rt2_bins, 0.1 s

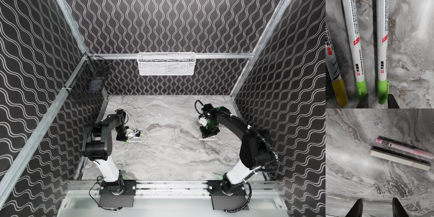R 281 -227 107, -2 0 -100, 29 -96 -1, 36. L 297 318 31, -1 0 -100, -100 1 1, 25. Camera -135 48 899, 63 1 -77, 0 -100 -1

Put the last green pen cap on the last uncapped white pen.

0 128 128 128 128 128 128 156 124 128 135 128 128 128 185
